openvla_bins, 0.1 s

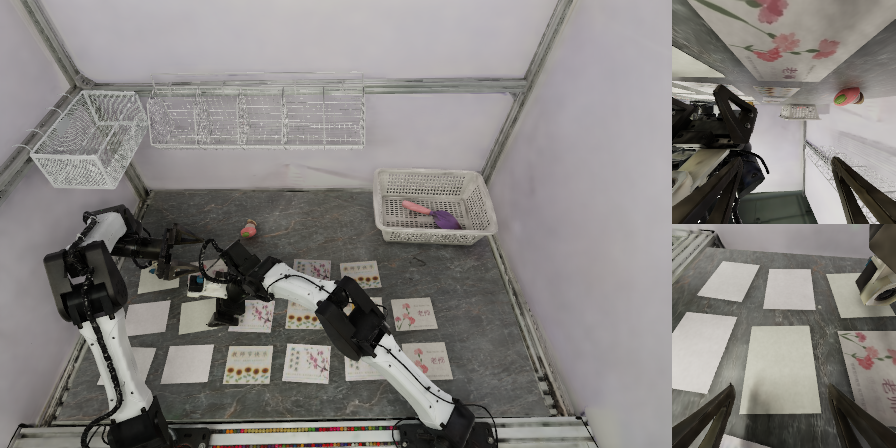R -319 217 918, -75 52 42, -18 -76 63, 91. L -369 80 935, 89 16 42, -16 -76 63, 91. Camera 883, 1 -63 -78

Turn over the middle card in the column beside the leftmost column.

129 130 130 128 128 128 255 128 128 128 128 128 128 254
